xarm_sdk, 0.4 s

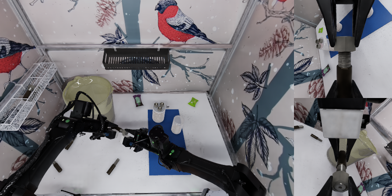R 261 60 261, 49 85 -19, 72 -27 64, 26. L 297 124 249, 29 -70 -65, -72 28 -63, 21. Camera -83 -33 894, 67 0 -75, 0 -100 0
right.set_servo_cartesian([261.3, 60.4, 261.1, 106.5, -48.4, 137.8])
right.set_gripper_position(231)
left.set_servo_cartesian([297.1, 124.2, 249.0, -135.9, -25.3, -134.0])
left.set_gripper_position(191)

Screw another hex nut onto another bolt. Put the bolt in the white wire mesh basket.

right.set_servo_cartesian([262.6, 62.4, 261.8, 227.1, -73.5, 12.2])
right.set_gripper_position(0)
left.set_servo_cartesian([298.8, 126.0, 248.6, -136.0, -25.1, -133.7])
left.set_gripper_position(0)
